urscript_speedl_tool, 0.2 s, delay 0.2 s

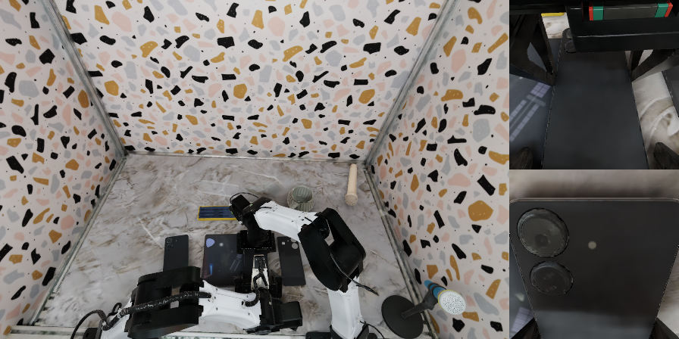R 27 813 367, 1 100 0, 100 -1 6, 80. L 31 809 287, -5 53 84, 100 1 5, 94. Camera 831, 2 74 68, 100 -3 0

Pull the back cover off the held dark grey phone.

speedl(in_tool([0.000, 0.000, 0.000, 0.02, 0.00, 0.00]), a=5) # right
rq_move(109) # right
speedl(in_tool([0.000, 0.000, 0.000, 0.00, 0.00, 0.00]), a=5) # left
rq_move(85) # left
